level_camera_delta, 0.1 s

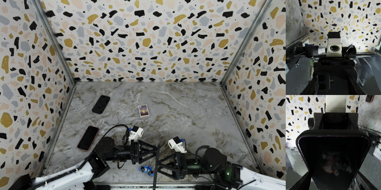R 76 629 186, -100 5 0, 5 100 -1, 74. L 51 635 246, 100 -5 2, -5 -100 2, 45. Camera 889, 1 76 65, 100 -1 0

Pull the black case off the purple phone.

R499501498500498499476 L502498497501502500501
